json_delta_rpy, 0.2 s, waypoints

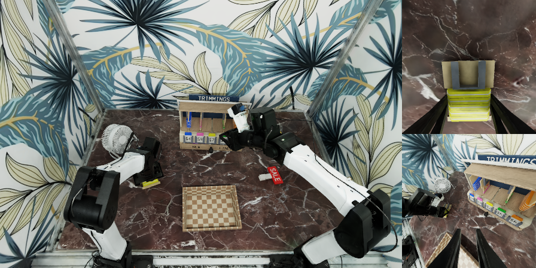R 375 -47 253, 54 63 -56, 56 -76 -31, 24. L 327 258 20, 21 9 -97, 37 -93 -1, 66. Camera -115 58 879, 62 -2 -78, -1 -100 2

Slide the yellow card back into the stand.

{"right": {"position": {"x": 3.1, "y": 6.0, "z": -2.2}, "rotation": {"roll": 0.1, "pitch": 0.3, "yaw": 0.4}}, "left": {"position": {"x": 20.1, "y": -34.7, "z": 55.0}, "rotation": {"roll": -5.0, "pitch": -12.4, "yaw": -5.2}, "grip": 0.62}}
